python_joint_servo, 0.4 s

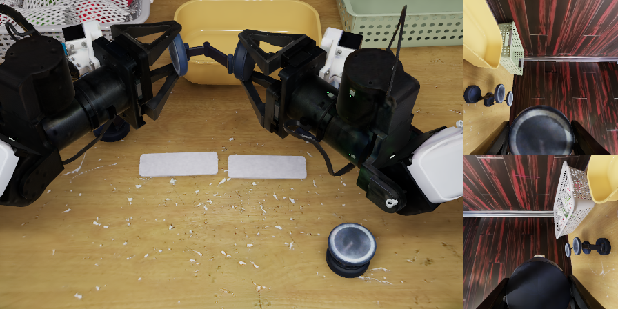R joints 42 81 25 56 -1 90, 298 -29 221, 73 68 0, 0 -1 -100, 58. L joints -32 78 23 55 14 -90, 312 63 220, 69 -72 -1, 1 0 100, 61. Camera -258 -1 726, 63 -1 -78, -1 -100 0
right.servo_j([0.729, 1.414, 0.435, 0.982, -0.015, 1.568])
right.gripper.move(0.058)
left.servo_j([-0.552, 1.363, 0.397, 0.965, 0.253, -1.571])
left.gripper.move(0.061)

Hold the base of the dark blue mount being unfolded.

right.servo_j([0.806, 1.387, 0.400, 0.973, 0.203, 1.583])
right.gripper.move(0.017)
left.servo_j([-0.610, 1.356, 0.370, 0.974, -0.003, -1.572])
left.gripper.move(0.021)
